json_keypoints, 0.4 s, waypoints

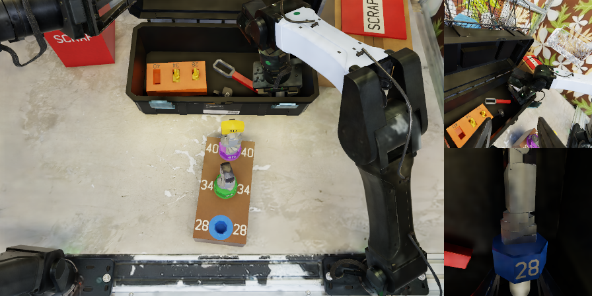R 402 -143 33, 2 -24 -97, -7 -97 24, 36. L 369 143 358, 54 -78 -32, -64 -63 44, 48. Camera 4 9 721, 35 -2 -94, -1 -100 2
{"right": {"points": [399.4, -114.5, 149.4, 403.9, -115.8, 26.3, 400.0, -170.1, 39.5]}, "left": {"points": [304.5, 236.5, 395.6, 347.4, 121.6, 372.8, 391.4, 164.3, 342.5]}}

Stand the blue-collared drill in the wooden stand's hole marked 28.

{"right": {"points": [399.3, -114.8, 149.1, 402.5, -131.2, 29.6, 401.0, -155.9, 35.6]}, "left": {"points": [246.6, 236.7, 354.9, 248.6, 110.3, 368.8, 314.4, 134.3, 321.7]}}
